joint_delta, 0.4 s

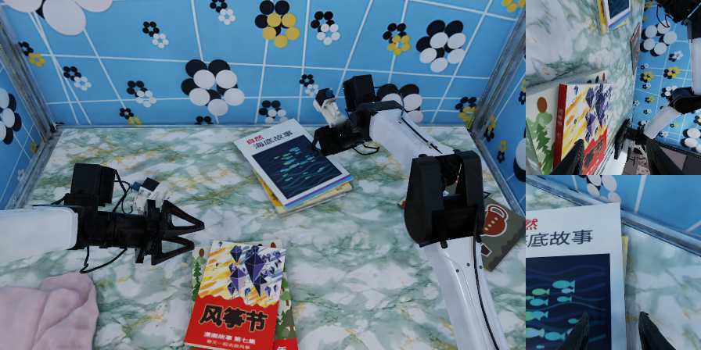R joints 10 155 139 -38 -16 -12, 634 -147 40, 52 36 -78, 48 -87 -9, 45. L joints -4 93 45 -9 62 -35, 312 132 117, 18 -90 -40, 7 -39 92, 58. Camera -101 12 716, 68 -1 -73, -1 -100 0

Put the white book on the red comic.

R501504483530496490501 L482600579598447385501
